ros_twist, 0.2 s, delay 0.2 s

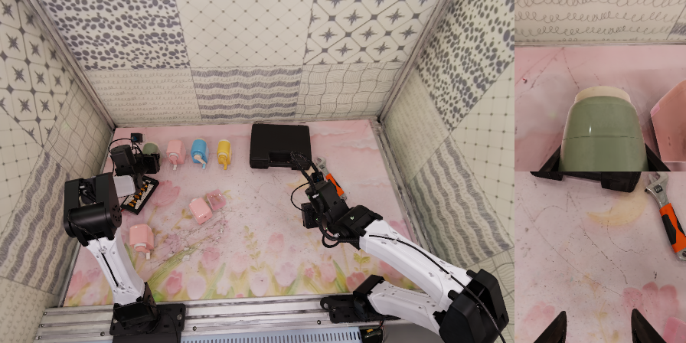R 258 -181 137, 58 8 -81, 13 -99 -1, 53. L 543 378 55, 85 -5 -52, -5 -100 2, 57. Camera -100 9 906, 55 -3 -84, -5 -100 0

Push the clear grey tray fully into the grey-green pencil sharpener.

right_twist: {linear: {x: -0.017, y: -0.053, z: -0.006}, angular: {x: 0.01, y: 0.12, z: -0.70}}
right_gripper: {position: 0.058}
left_twist: {linear: {x: -0.003, y: 0.011, z: 0.001}, angular: {x: -0.01, y: 0.02, z: 0.03}}
left_gripper: {position: 0.082}
